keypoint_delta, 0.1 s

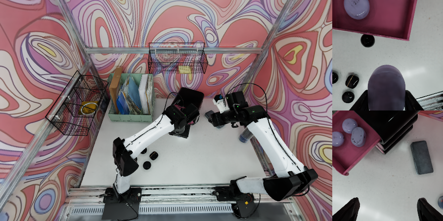R 274 600 449, -19 82 53, 94 0 34, 72. L 70 651 387, 11 95 30, 96 -3 -26, 41. Camera 881, 0 77 64, 100 0 0

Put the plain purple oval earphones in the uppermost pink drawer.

R523497475484486506489486519 L503497534496498500530499497
